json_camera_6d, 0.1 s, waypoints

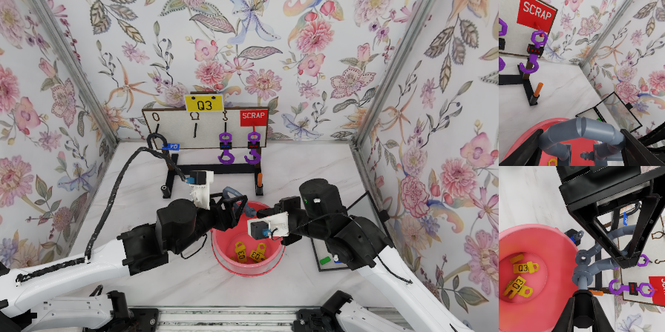R 38 123 647, -71 0 71, -5 -100 -5, 16. L -43 83 667, 64 -42 64, 72 2 -70, 75. Camera 880, 1 -64 -77
{"right": {"position": [0.038, 0.123, 0.647], "rotation": [-0.707, 0.075, -0.703, -0.053, -0.997, -0.054], "gripper": 0.016}, "left": {"position": [-0.043, 0.083, 0.667], "rotation": [-0.280, -0.906, -0.316, 0.717, 0.021, -0.697], "gripper": 0.075}}

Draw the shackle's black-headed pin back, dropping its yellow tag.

{"right": {"position": [0.039, 0.123, 0.643], "rotation": [-0.705, 0.145, -0.694, -0.104, -0.989, -0.101], "gripper": 0.014}, "left": {"position": [-0.042, 0.084, 0.666], "rotation": [-0.270, -0.911, -0.313, 0.710, 0.032, -0.704], "gripper": 0.033}}
